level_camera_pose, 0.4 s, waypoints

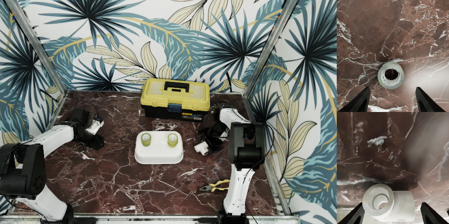R 201 851 459, -30 94 -17, 46 -2 -89, 78. L -331 833 468, 11 95 30, 94 0 -34, 69. Camera 883, 2 78 62, 100 -3 0
R550713365470594483546498411078 L417708367511595530594500466069

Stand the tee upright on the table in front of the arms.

R549716365470594483546499411077 L417708367512594531594499466070
